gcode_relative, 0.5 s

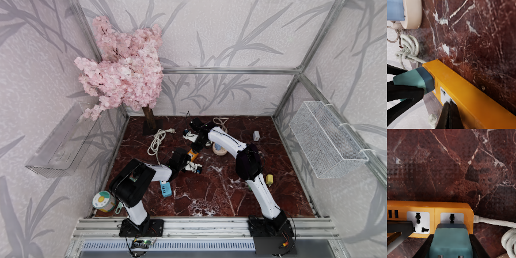R 412 46 65, 15 24 -96, 83 -56 -1, 40. L 358 87 42, 68 -39 -62, -54 31 -78, 0. Camera -122 64 890, 64 0 -77, 0 -100 0

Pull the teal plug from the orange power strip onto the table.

T1 G91 G1 X10.3 Y8.7 Z44.7 A3.3 B-3.4 C-0.2 S0.0
T2 G91 G1 X0.5 Y-1.1 Z0.5 A-0.1 B0.0 C-0.2 S0.0
